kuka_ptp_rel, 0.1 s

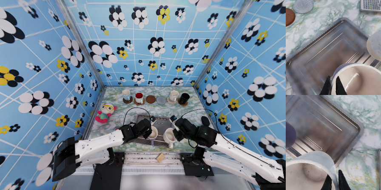R joints 51 51 43 -56 10 18, 155 -160 142, 38 21 -90, 50 -87 1, 10. L joints -61 70 42 -20 -9 -8, 181 24 139, 44 -50 -74, -76 -65 -1, 10. Camera -46 67 798, 64 1 -77, 0 -100 -1

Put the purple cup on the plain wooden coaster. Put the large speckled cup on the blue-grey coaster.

R: PTP_REL {A1 -0.51, A2 0.21, A3 0.18, A4 0.13, A5 -0.13, A6 -0.31}
R: GRIP(0.0)
L: PTP_REL {A1 -0.01, A2 -0.03, A3 0.23, A4 0.08, A5 -0.06, A6 -0.12}
L: GRIP(0.0)
